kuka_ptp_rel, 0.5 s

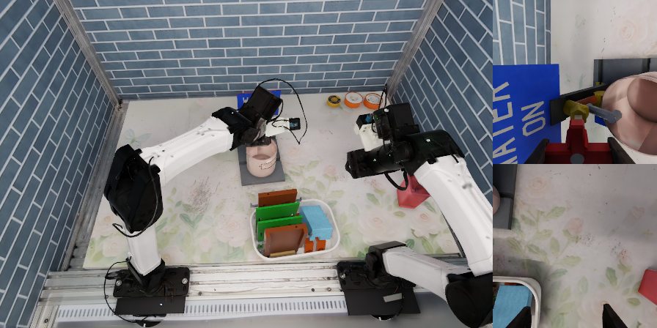R joints 11 59 63 -66 0 0, 236 -265 213, 45 8 -89, 17 -98 0, 59. L joints -46 105 91 -33 -22 54, 389 -10 214, 70 -21 -68, -71 -6 -71, 51. Camera -179 35 836, 57 0 -82, -3 -100 -2

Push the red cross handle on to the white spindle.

R: GRIP(59.5)
L: PTP_REL {A1 0.51, A2 0.58, A3 -1.21, A4 2.52, A5 0.83, A6 0.62}
L: GRIP(9.8)
